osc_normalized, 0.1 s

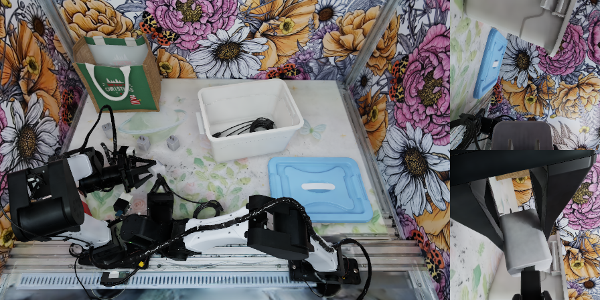R 174 182 149, 97 20 -12, 16 -16 97, 12. L 225 218 140, 37 -92 -9, 28 2 96, 34. Camera -162 -7 844, 55 2 -83, 6 -100 2

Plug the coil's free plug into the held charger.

[0.021, 0.025, 0.009, -0.039, 0.017, 0.041, 1.00, 0.023, 0.030, 0.011, 0.000, 0.003, 0.028, 1.00]
